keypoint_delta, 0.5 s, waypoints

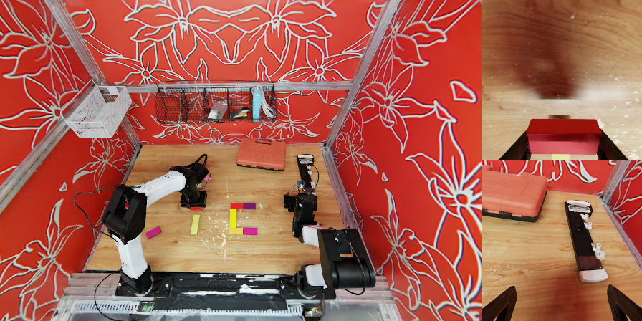R 249 813 470, 18 44 88, 98 -15 -12, 93. L -222 847 435, -1 100 0, 100 1 -2, 59. Camera 899, -2 77 64, 100 2 0

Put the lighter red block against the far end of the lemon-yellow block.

R500500500496500501505499499 L500506499489499500515500499
